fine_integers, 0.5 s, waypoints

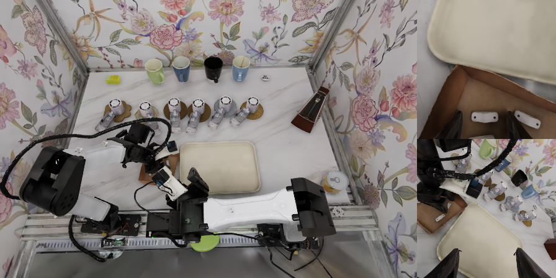R 117 40 199, 88 16 -45, 42 -72 56, 63. L 243 149 17, 17 -53 -83, -95 -32 1, 45. Camera -137 -41 878, 50 3 -87, 7 -100 0
11690,3988,19901,22515,10264,14852,6272,24250,14930,1663,22047,-15784,6711,4479

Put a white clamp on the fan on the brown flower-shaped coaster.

11690,3962,19881,22499,10256,14860,6372,24285,14929,1567,22082,-15791,6632,4
